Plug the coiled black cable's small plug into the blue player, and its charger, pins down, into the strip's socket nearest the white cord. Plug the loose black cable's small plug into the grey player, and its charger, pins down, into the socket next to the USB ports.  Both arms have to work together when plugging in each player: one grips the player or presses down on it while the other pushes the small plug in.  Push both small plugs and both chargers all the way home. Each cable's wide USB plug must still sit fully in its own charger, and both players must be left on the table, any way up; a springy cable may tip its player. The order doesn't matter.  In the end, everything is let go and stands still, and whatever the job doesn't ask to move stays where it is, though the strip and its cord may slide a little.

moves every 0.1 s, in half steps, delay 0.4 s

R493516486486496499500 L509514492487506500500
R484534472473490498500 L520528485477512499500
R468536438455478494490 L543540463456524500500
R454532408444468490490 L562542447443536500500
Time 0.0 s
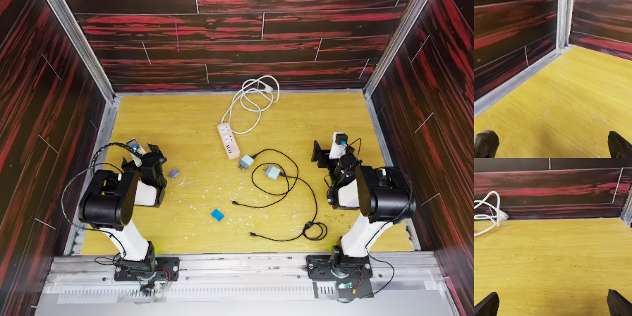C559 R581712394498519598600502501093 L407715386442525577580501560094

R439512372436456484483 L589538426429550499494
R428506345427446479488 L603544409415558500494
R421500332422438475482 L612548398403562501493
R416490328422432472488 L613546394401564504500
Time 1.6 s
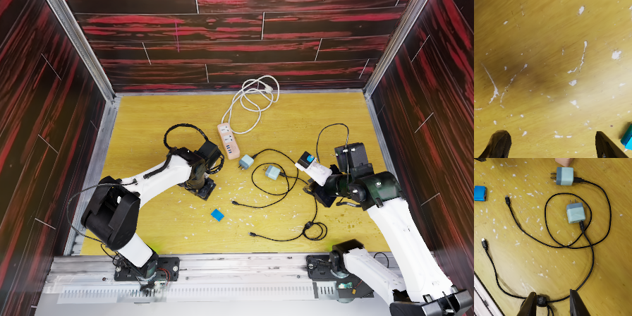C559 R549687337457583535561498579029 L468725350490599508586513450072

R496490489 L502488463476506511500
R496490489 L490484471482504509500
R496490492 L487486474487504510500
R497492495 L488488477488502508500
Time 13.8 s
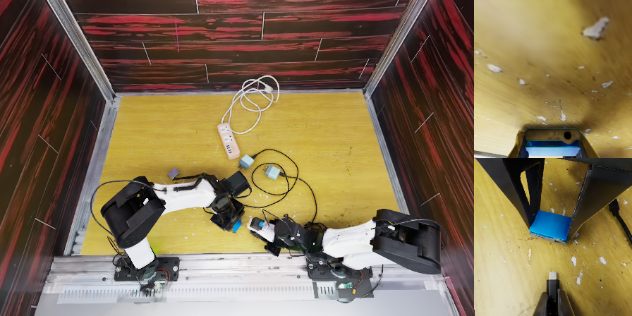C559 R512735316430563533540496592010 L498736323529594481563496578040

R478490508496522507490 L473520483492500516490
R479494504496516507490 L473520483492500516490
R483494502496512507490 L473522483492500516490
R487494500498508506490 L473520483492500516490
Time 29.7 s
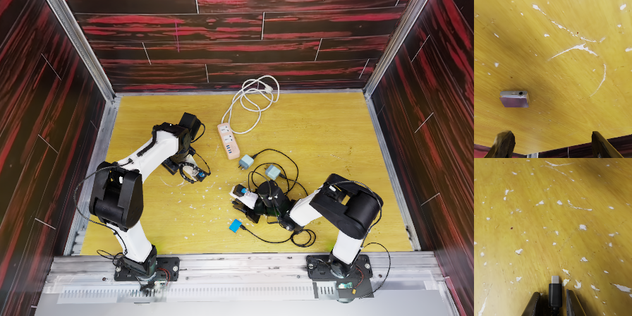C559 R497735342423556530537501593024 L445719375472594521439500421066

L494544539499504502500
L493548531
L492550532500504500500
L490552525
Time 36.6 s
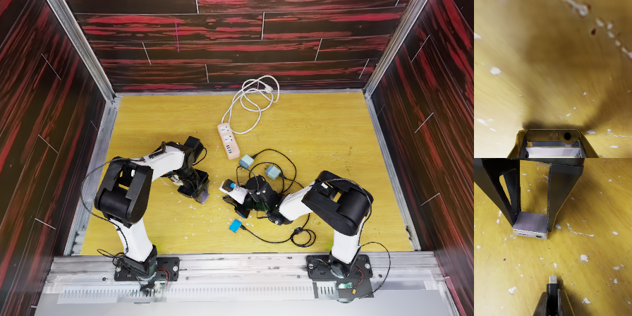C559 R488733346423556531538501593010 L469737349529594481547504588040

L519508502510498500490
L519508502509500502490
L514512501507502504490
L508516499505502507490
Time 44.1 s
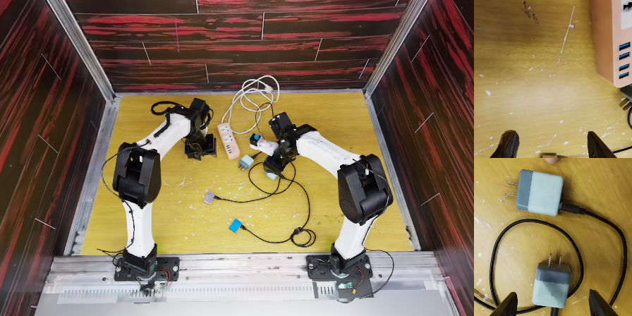C559 R528721375475596516551499586062 L474722385522598502598478499059

R518504484491496495500 L526454550534552512500
R514504486493498496500 L521458535526534509500
R510502490494498498500 L518460525522520505500
R505500494 L518460522519512502500
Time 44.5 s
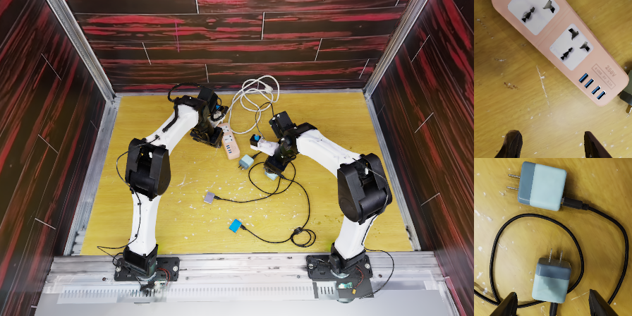C559 R529721374477596514549499587062 L478720397518598510587489452054

L518458522520508501500
L518458525521506499500
R496498502 L519458524520504498500
R496498502 L519460524518504497500
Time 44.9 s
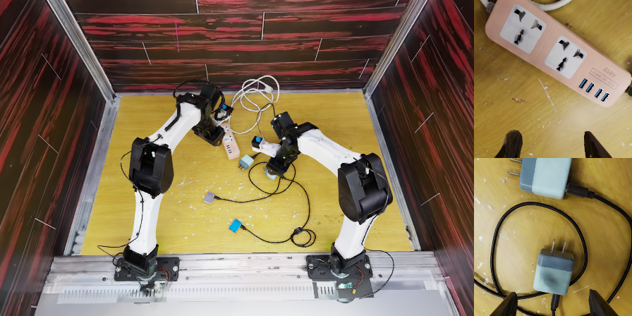C559 R531722373479597511548501588062 L478719398516598512578494438054

R496498502 L513462521515502497500
L506472515513500497500
L501482506507498498500
L499486502
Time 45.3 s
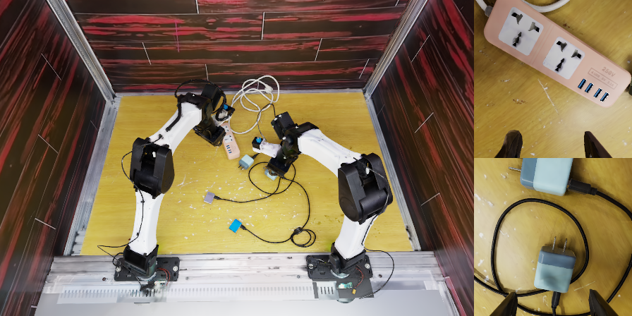C559 R531722372479597510548502588062 L479719399515598513577497436054

L498488496
L498490496
L498494496
L498502496
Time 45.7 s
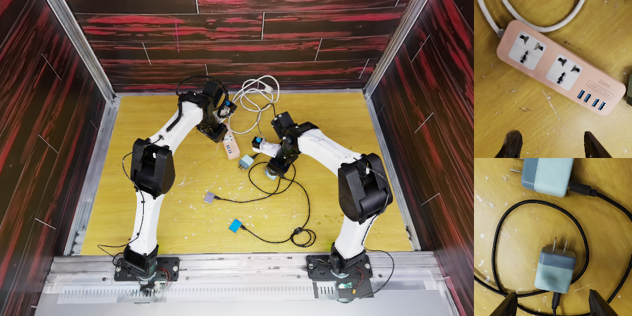C559 R531722372478597510548502588062 L481716402516597518576500435054

L498508496
L498508496
L500504497
hold
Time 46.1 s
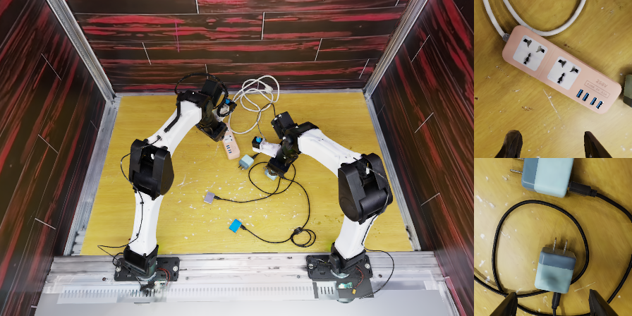C559 R531722372478597510548502588062 L481714402517596520576500435054

hold
R500500503501508498500
R502502504504514498500
R503506505503528500500
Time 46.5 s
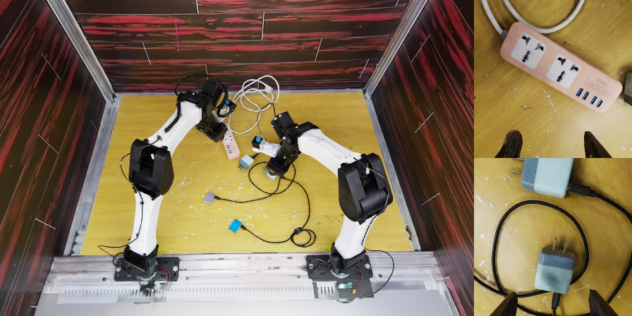C559 R531721372478597510548502588062 L481715402517597520576500435054

R505512507503538500500
R506528499501532498500
R504538495501522498500
R501536496501512498500
R501534498503508497500
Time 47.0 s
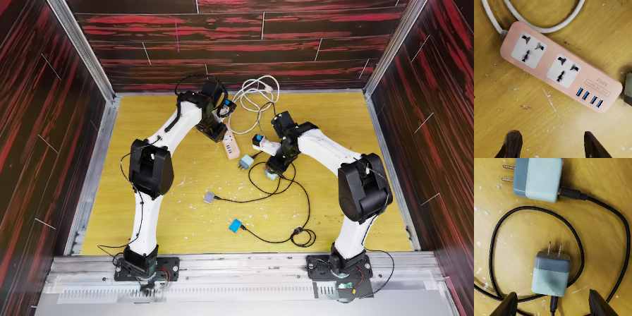C559 R531722374478597513554501584062 L481715401516597519577500436054

R501534498501504496500
R502536494
R505536491498502496500
R506530489
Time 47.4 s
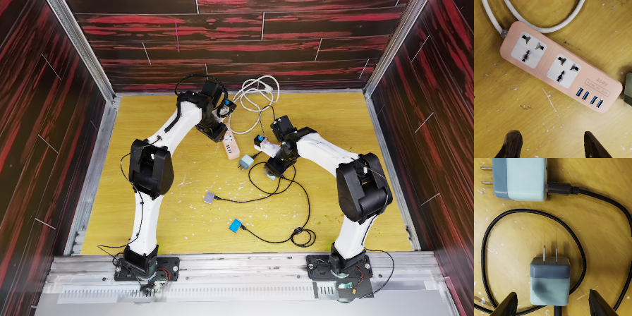C559 R531725374478596515563502578062 L481715401516597519577500436054

R507528488497502495500
R506528487497502495500
R507530485495502493500
R507526485495502493500
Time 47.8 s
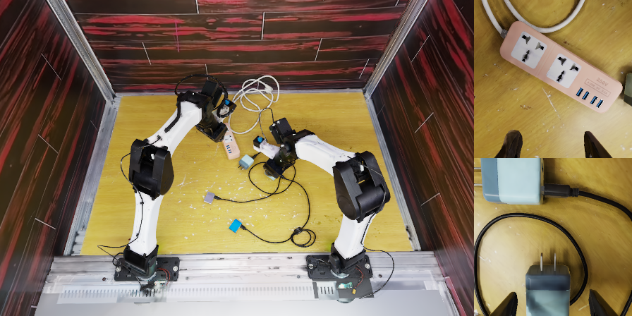C559 R530729375478596516563501577062 L481715401516597519577500436054

R506522487497502495500
R507518488497502495500
R507516488497500495500
R509516486497500495500
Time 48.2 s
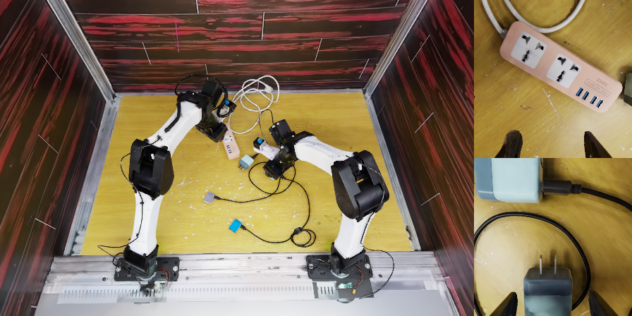C559 R530731375479596516563502577062 L481715401517597519577500436054

R509516486497500495500
R507514488497500495500
R504508493
R503502497
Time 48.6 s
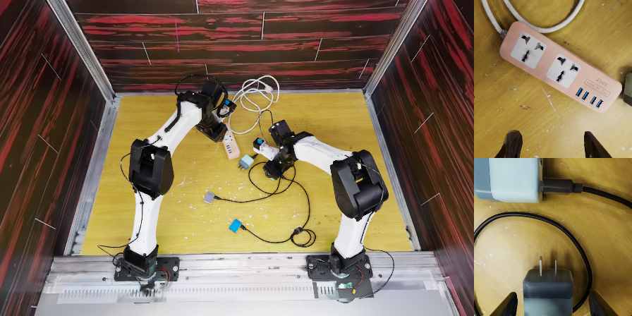C559 R530731375479597515564502577062 L481715401517597519577500436054

R501502498
hold
hold
R501500498500500500460
